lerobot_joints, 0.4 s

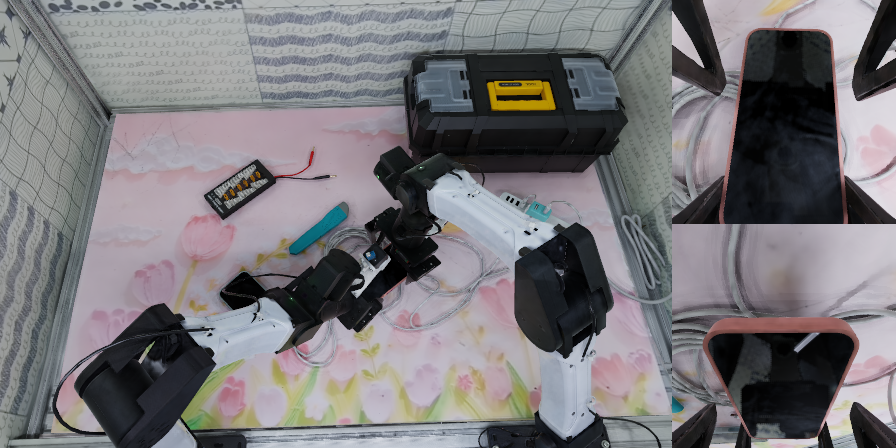R joints 29 121 97 -67 -14 82, 323 -66 67, -16 20 -97, -80 -60 1, 87. L joints -48 99 45 6 0 4, 280 -9 47, 42 -52 -74, -77 -63 0, 74. Camera -18 42 921, 44 0 -90, -3 -100 -1
{"right_j1.pos": 29.3, "right_j2.pos": 121.0, "right_j3.pos": 96.6, "right_j4.pos": -66.9, "right_j5.pos": -13.7, "right_j6.pos": 82.4, "right_grip.pos": 100, "left_j1.pos": -48.2, "left_j2.pos": 98.5, "left_j3.pos": 45.2, "left_j4.pos": 5.9, "left_j5.pos": 0.4, "left_j6.pos": 3.7, "left_grip.pos": 84}

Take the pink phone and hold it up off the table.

{"right_j1.pos": 29.3, "right_j2.pos": 121.4, "right_j3.pos": 95.2, "right_j4.pos": -65.0, "right_j5.pos": -13.7, "right_j6.pos": 82.4, "right_grip.pos": 100, "left_j1.pos": -48.2, "left_j2.pos": 98.5, "left_j3.pos": 45.2, "left_j4.pos": 5.9, "left_j5.pos": 0.4, "left_j6.pos": 3.7, "left_grip.pos": 39}
